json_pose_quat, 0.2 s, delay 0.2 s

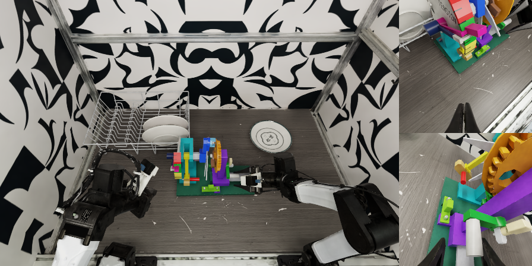R 278 -83 109, 22 91 -36, 86 0 51, 41. L 172 207 227, 52 -48 -70, -61 -79 9, 0. Camera -125 73 887, 63 -2 -78, -1 -100 1
{"right": {"position": [0.278, -0.083, 0.109], "rotation": [0.210, -0.476, -0.675, -0.524], "gripper": 0.041}, "left": {"position": [0.172, 0.207, 0.227], "rotation": [0.165, 0.879, -0.281, 0.348], "gripper": 0.000}}

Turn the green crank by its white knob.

{"right": {"position": [0.284, -0.082, 0.119], "rotation": [0.198, -0.463, -0.676, -0.539], "gripper": 0.042}, "left": {"rotation": [0.165, 0.879, -0.281, 0.349]}}
